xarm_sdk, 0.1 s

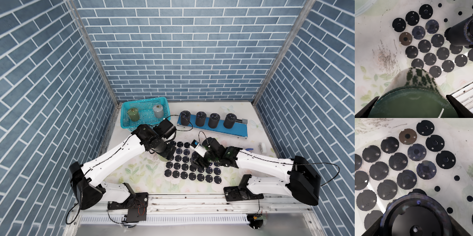R 187 -82 91, 36 46 -81, 79 -62 0, 69. L 187 102 207, 26 -17 -95, -57 -82 -1, 78. Camera -154 53 883, 63 -3 -78, -6 -100 -1
right.set_servo_cartesian([187.4, -82.3, 91.1, -179.8, -36.0, 51.8])
right.set_gripper_position(653)
left.set_servo_cartesian([187.4, 101.6, 206.7, -179.4, -17.8, -35.3])
left.set_gripper_position(735)

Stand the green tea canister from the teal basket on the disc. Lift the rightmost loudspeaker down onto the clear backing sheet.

right.set_servo_cartesian([188.8, -80.3, 89.8, -179.7, -36.1, 51.9])
right.set_gripper_position(550)
left.set_gripper_position(626)
